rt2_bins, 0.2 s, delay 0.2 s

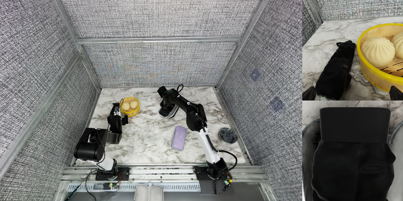R 476 -68 28, 24 -6 -97, -54 -84 -8, 52. L 380 317 83, 91 20 -35, 16 -98 -14, 92. Camera -144 50 885, 64 2 -77, 0 -100 -2

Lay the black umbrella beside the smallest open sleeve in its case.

0 128 128 128 128 128 128 145 128 128 128 128 128 128 0
